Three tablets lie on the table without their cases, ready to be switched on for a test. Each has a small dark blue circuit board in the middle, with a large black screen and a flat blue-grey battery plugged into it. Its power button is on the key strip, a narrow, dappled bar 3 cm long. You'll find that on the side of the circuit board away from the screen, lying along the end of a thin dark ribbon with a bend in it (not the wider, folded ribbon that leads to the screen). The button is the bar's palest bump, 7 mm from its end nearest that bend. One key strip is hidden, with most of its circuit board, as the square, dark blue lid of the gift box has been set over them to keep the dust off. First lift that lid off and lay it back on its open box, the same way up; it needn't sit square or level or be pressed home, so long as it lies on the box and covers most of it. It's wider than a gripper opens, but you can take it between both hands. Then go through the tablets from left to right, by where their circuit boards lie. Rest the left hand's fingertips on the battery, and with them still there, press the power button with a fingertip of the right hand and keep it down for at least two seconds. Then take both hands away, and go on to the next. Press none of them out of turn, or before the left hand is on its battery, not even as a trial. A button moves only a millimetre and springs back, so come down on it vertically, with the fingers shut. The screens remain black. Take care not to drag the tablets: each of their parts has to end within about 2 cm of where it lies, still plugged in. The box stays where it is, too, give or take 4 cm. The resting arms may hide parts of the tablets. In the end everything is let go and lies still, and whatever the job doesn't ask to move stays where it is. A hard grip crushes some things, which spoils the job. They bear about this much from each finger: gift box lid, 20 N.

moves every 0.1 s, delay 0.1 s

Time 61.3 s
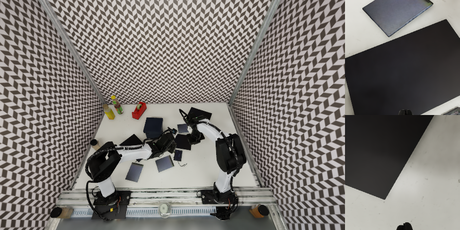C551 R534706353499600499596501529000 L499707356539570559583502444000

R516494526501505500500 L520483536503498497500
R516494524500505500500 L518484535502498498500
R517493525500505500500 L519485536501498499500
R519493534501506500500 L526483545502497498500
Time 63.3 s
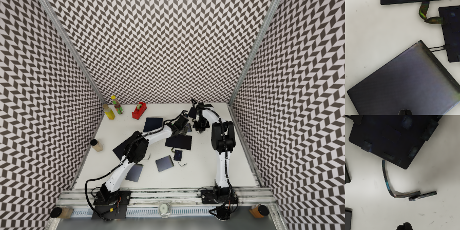C551 R548713379500600497600501509000 L517715389530575558587503451000

R505496509 L505484513504499496500
R505496508 L505482512504499496500
R505496508 L506482512505499495500
R505496508 L505483511505499495500
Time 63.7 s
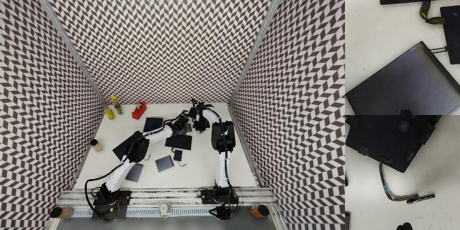C551 R549713379499600497600501509000 L517716389530576558587503451000

R504496506 L505483511504499495500
R503497504 L505484511504499496500
R501499502 L505485509504499496500
L504491505503500497500
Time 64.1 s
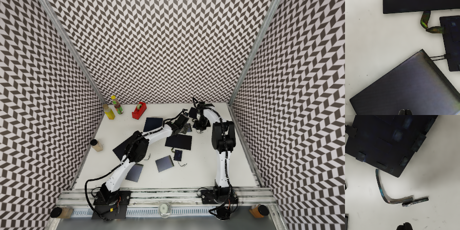C551 R549712381499600499600501509000 L518712392532573561588502452000

hold
hold
L499502498
L499503498
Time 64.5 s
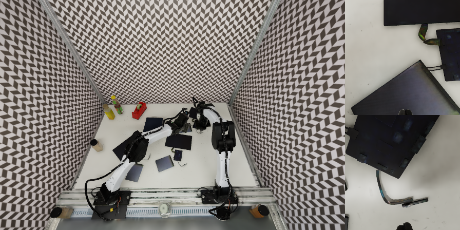C551 R549713381499600499600501510000 L519711393533571562588501452000

L498503498
L498503498
L499502498
hold
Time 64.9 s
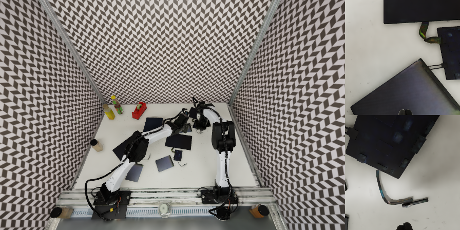C551 R549713381499600499600501510000 L518712392533572561588501452000

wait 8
R500502499 L500502500
R501504499 L500506500
R501506499 L500509500
R501508499 L500512500
R501509498 L500512500
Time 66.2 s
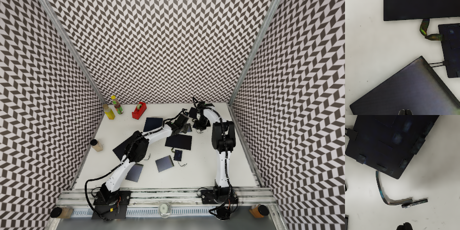C551 R550713382499600500600501509000 L518713392532572561588502452000

R502511497 L501512501
R502511496 L501512501
R502511496 L501511501
R501510497 L501514501
